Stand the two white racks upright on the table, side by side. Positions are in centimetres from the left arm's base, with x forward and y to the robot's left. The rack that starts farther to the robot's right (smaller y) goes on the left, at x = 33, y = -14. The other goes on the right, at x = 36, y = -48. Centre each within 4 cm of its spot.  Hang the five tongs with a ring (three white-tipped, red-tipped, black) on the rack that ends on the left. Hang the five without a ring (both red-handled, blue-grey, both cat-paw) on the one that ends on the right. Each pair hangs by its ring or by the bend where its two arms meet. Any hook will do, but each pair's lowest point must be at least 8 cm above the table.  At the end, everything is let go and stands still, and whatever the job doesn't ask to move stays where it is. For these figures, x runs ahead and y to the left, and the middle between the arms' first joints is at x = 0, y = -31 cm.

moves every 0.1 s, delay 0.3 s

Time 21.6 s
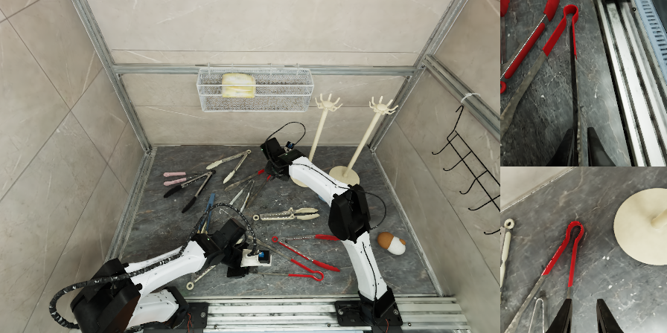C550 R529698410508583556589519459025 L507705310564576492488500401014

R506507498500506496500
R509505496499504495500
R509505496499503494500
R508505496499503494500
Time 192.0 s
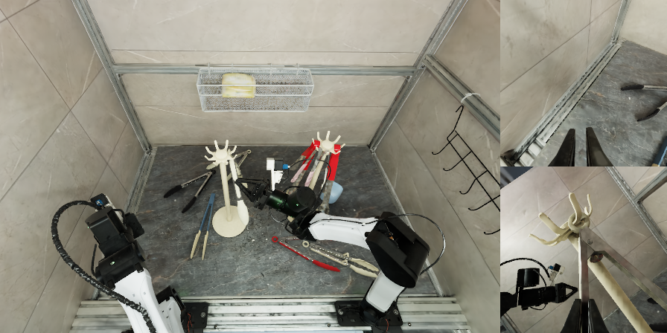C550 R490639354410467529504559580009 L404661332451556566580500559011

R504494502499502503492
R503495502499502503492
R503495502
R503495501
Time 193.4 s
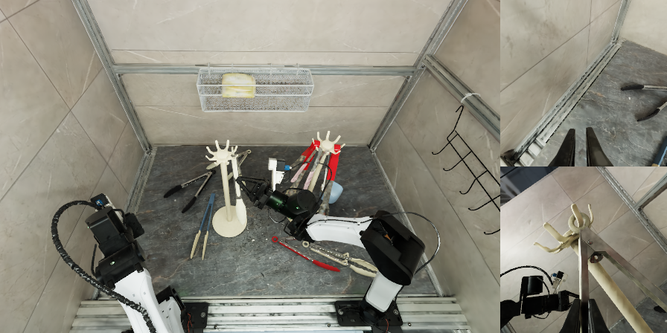C550 R491638355413461532502561580010 L404661332451556566580500559011

R499503500
R499503500
R499503500
R506503497
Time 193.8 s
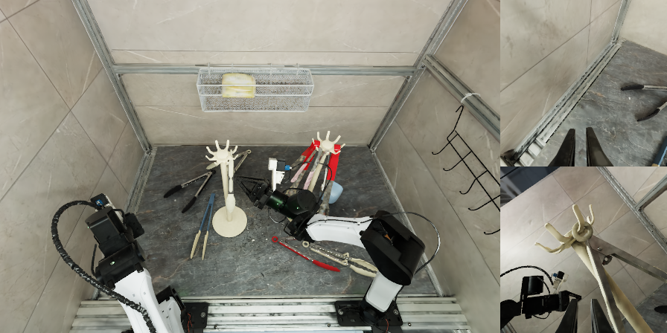C550 R491637354413461531502560580015 L404661332451556566580500559011

R514502495
R523503492
R528504491
R525504492
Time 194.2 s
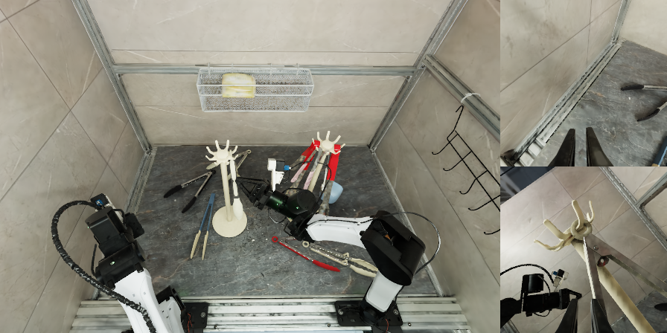C550 R491638354413462530501561580015 L404661332451556566580500559011

R521503492
R513502495
R508501497
R504500499
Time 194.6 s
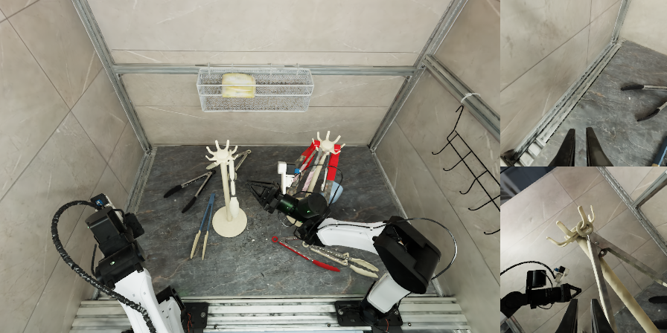C550 R499639351412464531503561579015 L404661332451556566580500559011

R504501499
R504501500
R504501500
R503500500
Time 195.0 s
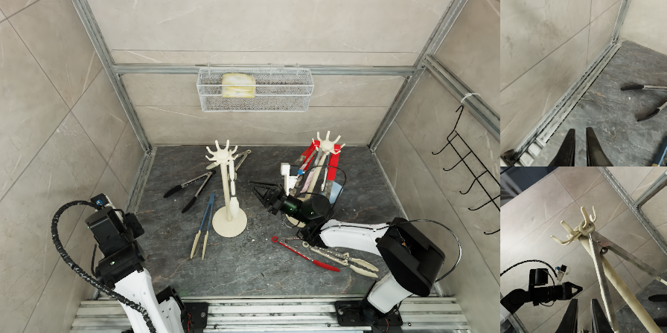C550 R500639350412463531503560580015 L404661332451556566580500559011

hold
hold
hold
R494501490498501498506
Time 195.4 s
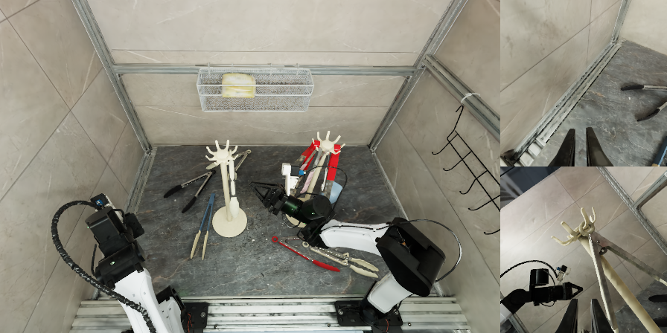C550 R501639350412463531502561580015 L404661332451556566580500559011

R487501480497501494506
R472507470493504486500
R458515466491506479500
R445534475488512469500
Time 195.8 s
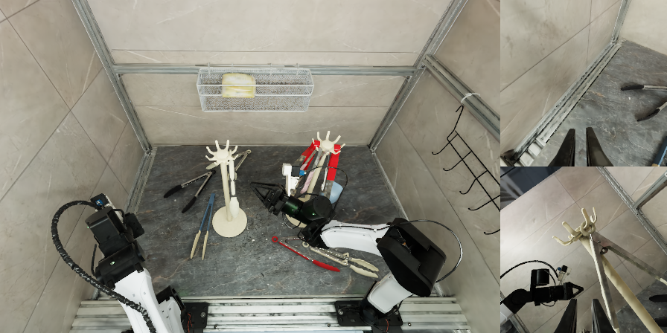C550 R501639349412463531502561579018 L404661332451556566580500559011

R439547488487516461500
R440560501487521455500
R444573508487523451500
R451590514487524447500
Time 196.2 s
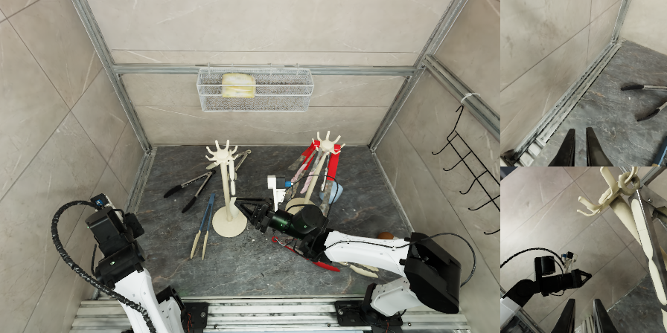C550 R488638334408478532510565575019 L404661332451556566580500559011

R459597515488523445500
R470602519488523447500
R478603521487523449500
R491607523485523452500
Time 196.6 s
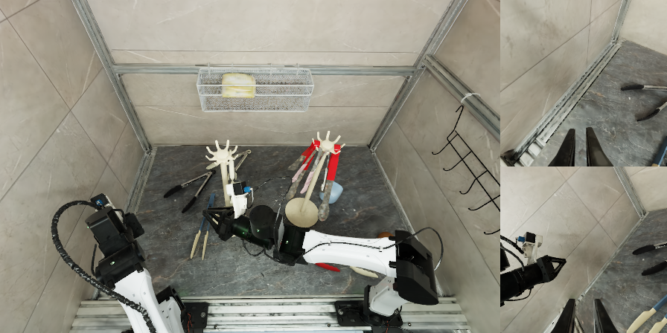C550 R467650333413517547546563563019 L404661332451556566580500559011

R501609524484523455500
R518601523484521460500
R529590523484519464500
R537567519487515471500
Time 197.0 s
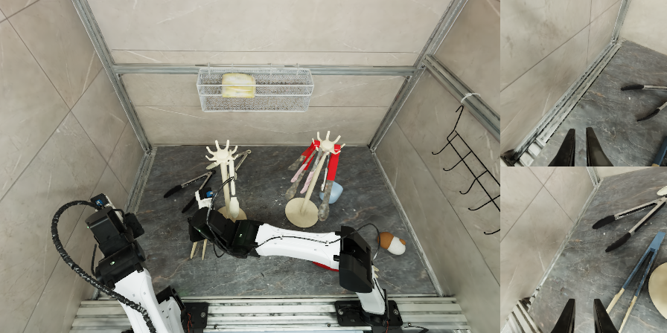C550 R453675341439555557579543544019 L404661332451556566580500559011

R537547518491513477500
R531530508495508483500
R519519501498505488500
R513515498499503491500
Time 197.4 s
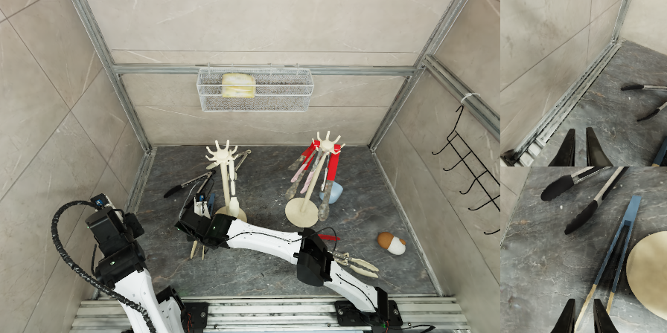C550 R455698348466577554594524525019 L404661332451556566580500559011

R509513499500502492500
R508514500501501493500
R507515499501501493500
R507515499500501494500
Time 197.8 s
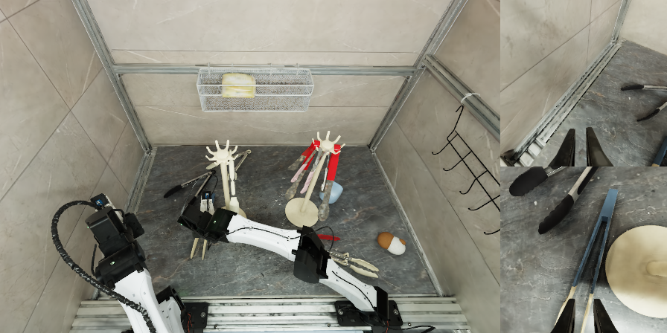C550 R460701350474581552596519519019 L404661332451556566580500559011

R505512499500501495500
R502506498
R499498499
R497493499
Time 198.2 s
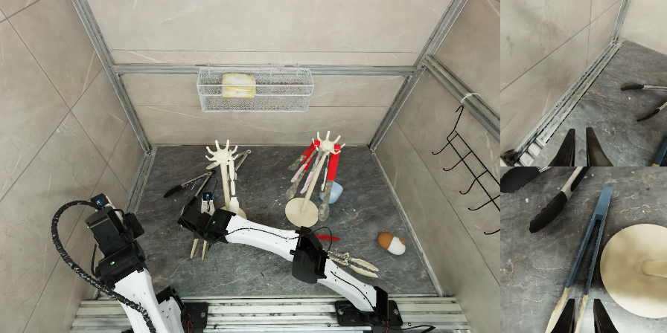C550 R462704350478582553597514518019 L404661332451556566580500559011

R497493499
R498494500
R499496500
R499496500
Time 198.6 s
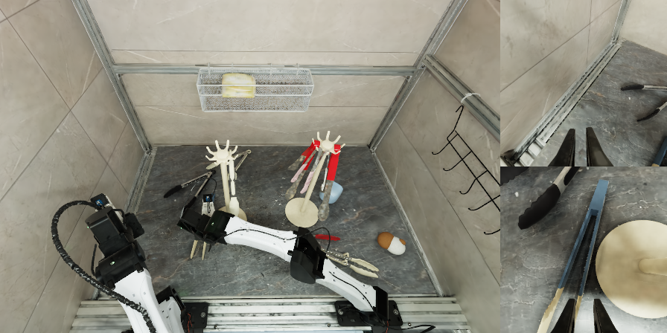C550 R462705350481583553598512518019 L404661332451556566580500559011

R499496500
R499496500
R499496500
R499496500
R495503502
R492511503500499501500
R490515504
R490523504
R494527503499498497500
R497525501499498497500
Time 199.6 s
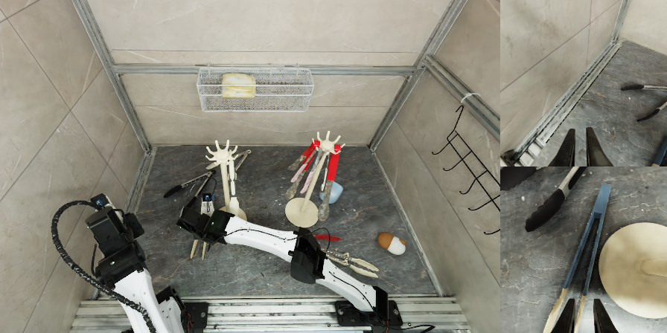C550 R462704350479582553597513518019 L404661332451556566580500559011

R500519501499498497500
R500516501
R501517500499498497500
R502517499498498497500
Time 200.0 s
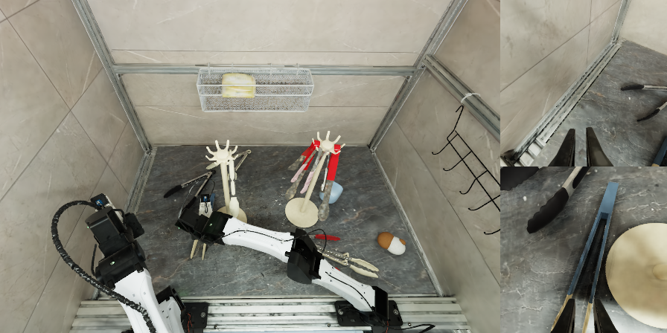C550 R459707351477581554597515518019 L404661332451556566580500559011

R503521499498499496500
R503523500498499497500
R503526500499499497500
R503530500499499497500
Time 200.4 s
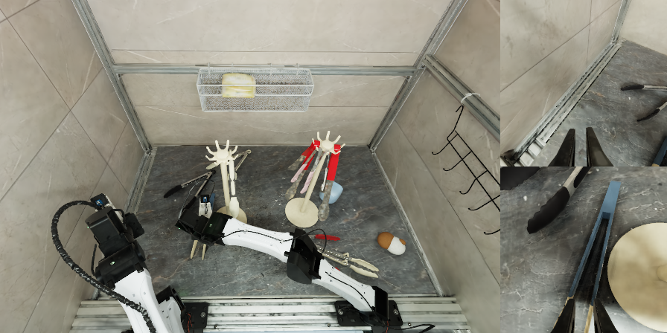C550 R459708351477581554597515518019 L404661332451556566580500559011

R502524500
R500518501
R500512502
R500507501
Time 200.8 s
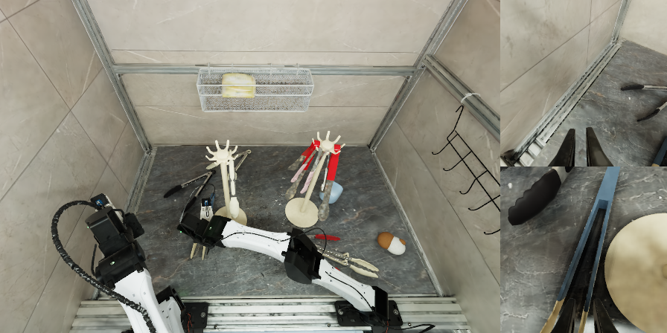C550 R460714351479582553598513518019 L404661332451556566580500559011

R500502501
R501502501
R501502501499499499480
R501502501499499499480
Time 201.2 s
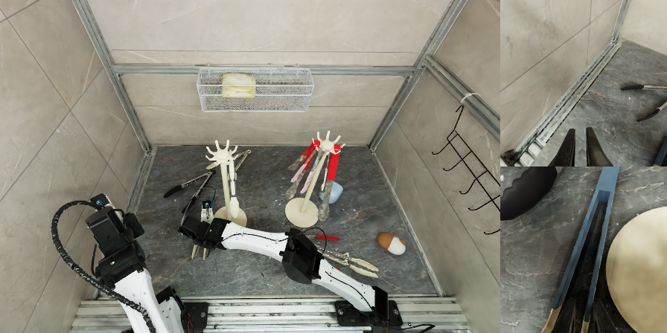C550 R460717351479582553597513518020 L404661332451556566580500559011

R501502500499498499493
R501502500499498499495
R501502500499499499495
R501502499499499500495
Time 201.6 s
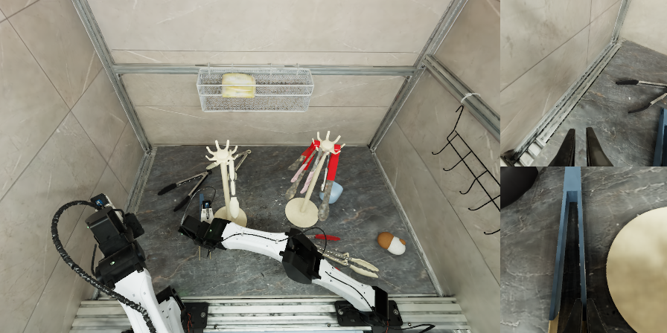C550 R460717351479582554597513518006 L404661332451556566580500559011

R500489499
R500476498
R500461485
R498448474
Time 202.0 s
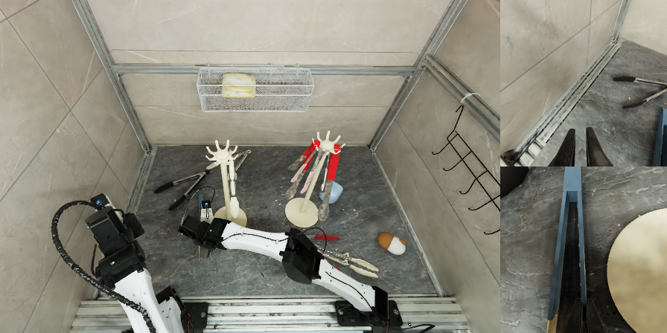C550 R459717351479582553597513520006 L404661332451556566580500559011

R498453471
R498456468
R498462480503502503495
R501469494503504504495
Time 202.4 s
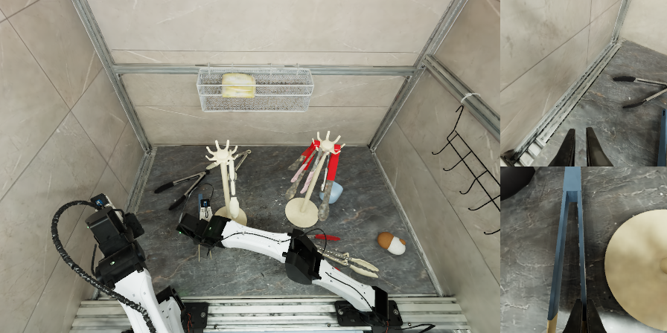C550 R460712347480584551597511521006 L404661332451556566580500559011

R501473504504505504495
R502476508504505504495
R500475508504505505495
R500478508505504505495
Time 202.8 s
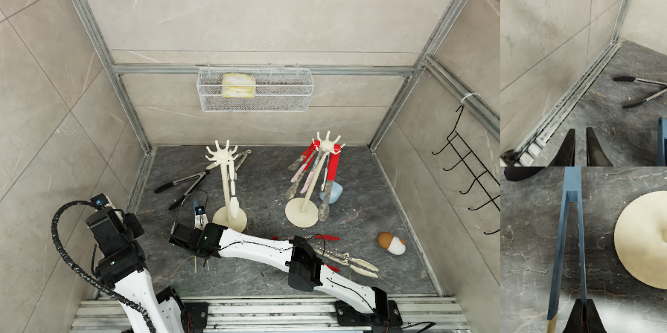C550 R459707338480585549597510524006 L404661332451556566580500559011

R500480508504504504495
R500484507504503503495
R499490505502502502495
R501497502
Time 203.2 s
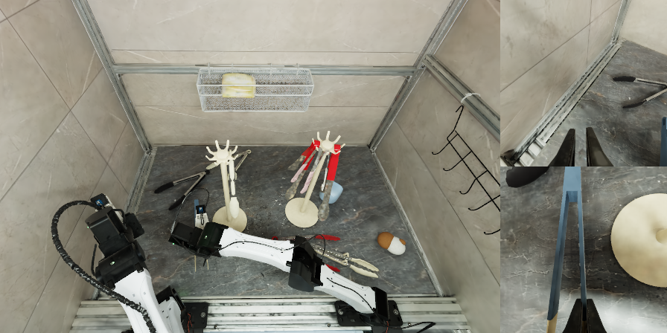C550 R459705338480584550597511522006 L404661332451556566580500559011

R501501501
R501503500
R500503499
R500503499
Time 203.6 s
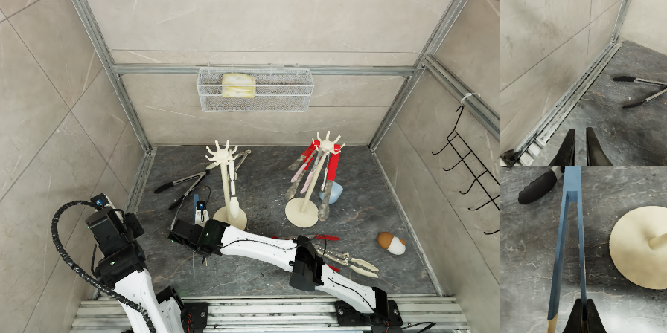C550 R459701340478582553597513520006 L404661332451556566580500559011

R500503499
R499503499
R499502499
R499503499
R499502499
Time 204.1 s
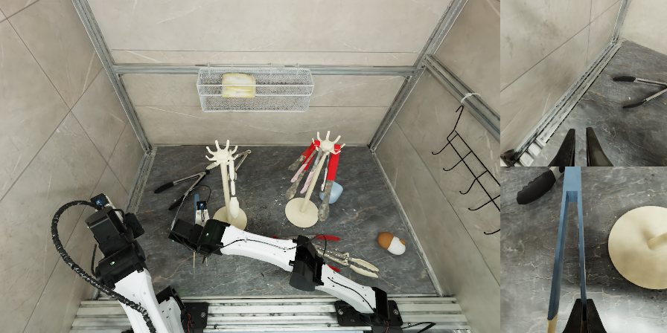C550 R459701340479582553597513520006 L404661332451556566580500559011

R499503499
R499503499
R499503499
R499503499
R505493495500496499495
R511483491499493498495
R524462484499487497495
R528437479499482500495
R536420474500476503495
R539415472501473505495
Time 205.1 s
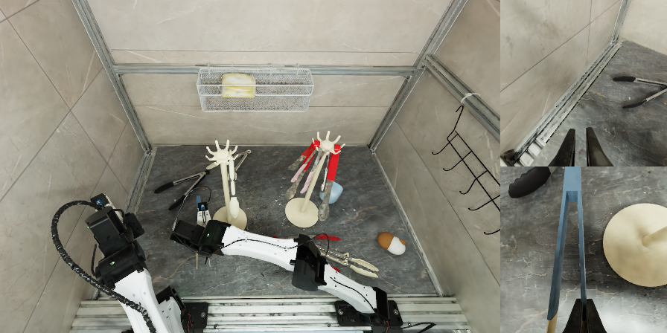C550 R462701339481584551597508522006 L404661332451556566580500559011

R546425471501470505495
R549436471502469505495
R554448472503469505495
R556452473504469506495
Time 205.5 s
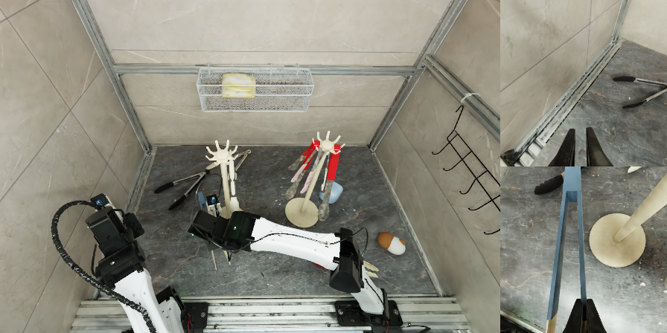C550 R476677332470583547591509541006 L404661332451556566580500559011

R558453477507471509495
R560454481509472512495
R563457489512477514495
R562459495514481516495
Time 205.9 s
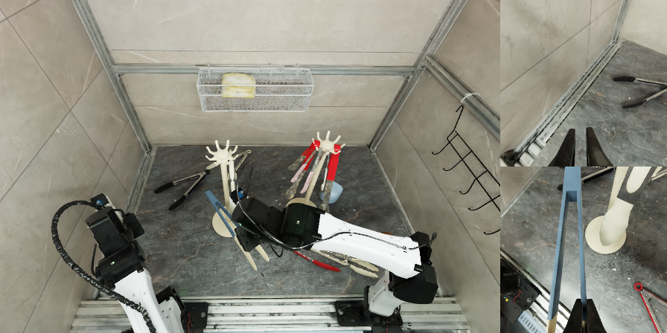C550 R497658325455580540576512563006 L404661332451556566580500559011

R560461505517489517495
R558461511519494518495
R555461519521501518495
R553459524522506518495
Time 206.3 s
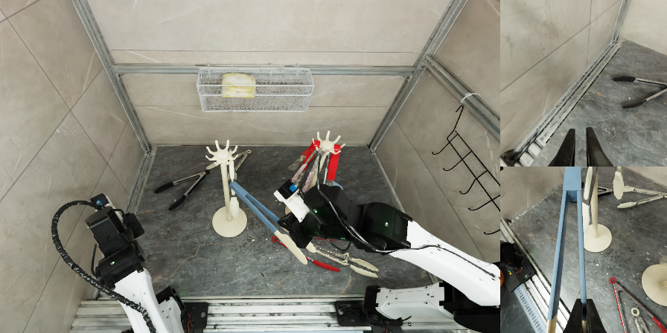C550 R524642324439568541565512575006 L404661332451556566580500559011

R550457530524510517495
R548455535525513515495
R545457540525513513495
R542458544525512511495
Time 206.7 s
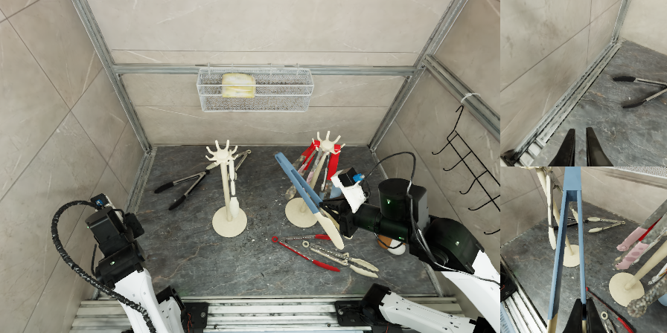C550 R549631332438547562574509567006 L404661332451556566580500559011

R526474545520506508495
R510486543517500506495
R491498535513494503495
R484504528510493502495
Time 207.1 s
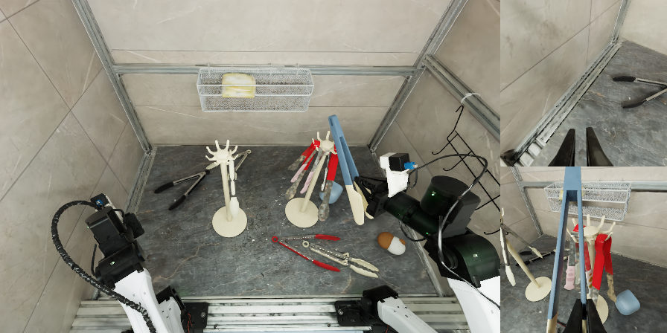C550 R571620345455525586589506545006 L404661332451556566580500559011

R485498516509494502495
R488492508509494502495
R491492503507495501495
R491495502505495501495
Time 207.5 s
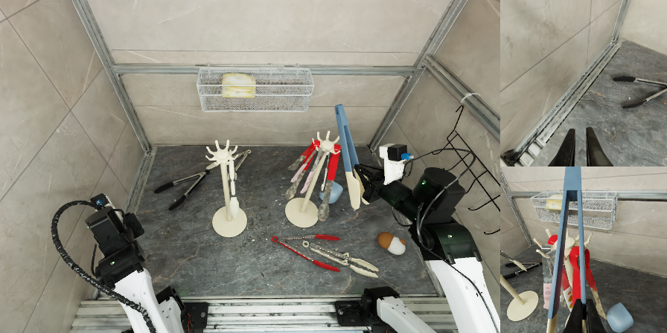C550 R573623356456520588590506543006 L404661332451556566580500559011

R491496502504495501495
R492496502504495501495
R492496502504496501495
R494497501503496501495
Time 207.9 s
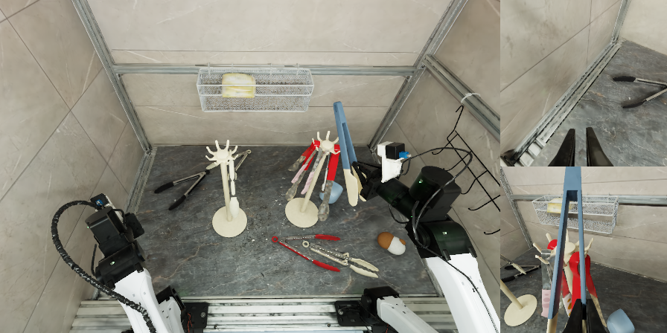C550 R572622357456517588590505544006 L404661332451556566580500559011

R496497501502498501495
R498498500
hold
hold
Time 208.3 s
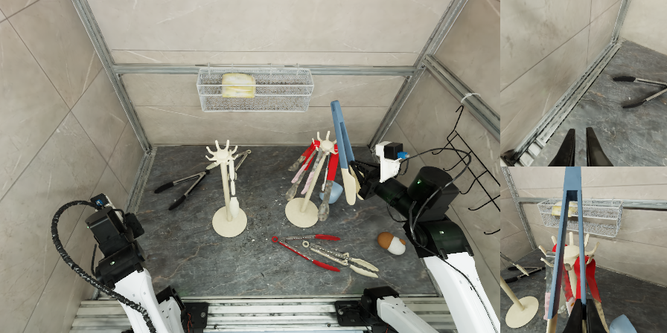C550 R570621357453514587588504547006 L404661332451556566580500559011

hold
R501502500
hold
hold
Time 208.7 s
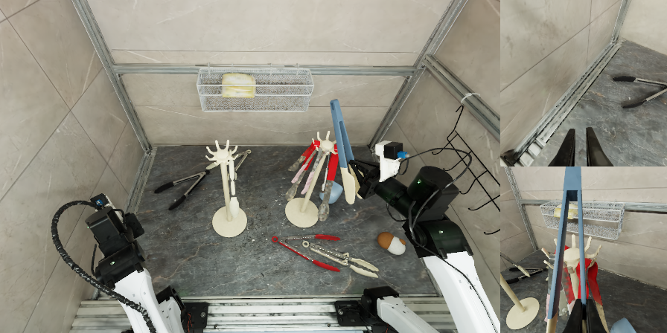C550 R570621357452513587588504548006 L404661332451556566580500559011

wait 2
R499507501499499498495
R498513502498498497495
R498519501497498497495
R498521500496498496495
R499521496499499498495
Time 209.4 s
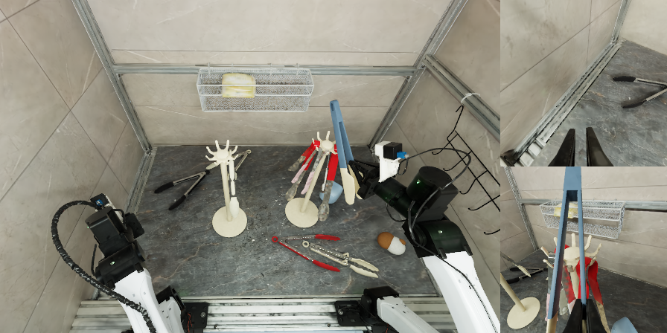C550 R570622357452514587588504548006 L404661332451556566580500559011

R500521491502499499495
R500525488504500501495
R501526489505501502495
R501526491506502503495
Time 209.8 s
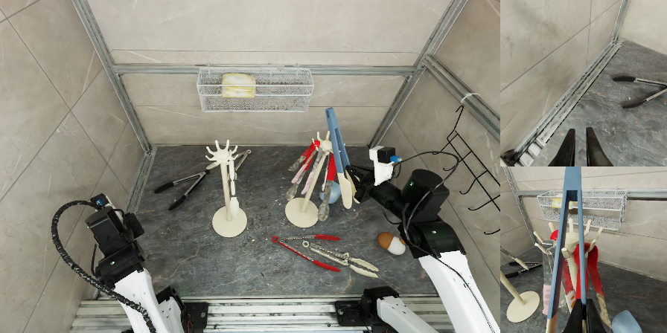C550 R569628357452517586588505548006 L404661332451556566580500559011

R503522492508503504495
R500517498509502506495
R498510503511501507495
R496505510513500507495
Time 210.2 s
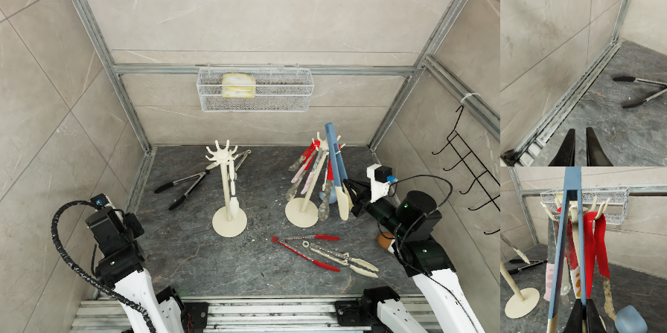C550 R569638352452511587587504548006 L404661332451556566580500559011

R495504512514500507495
R494503512514500507495
R494502512513499507495
R495500510511499506495
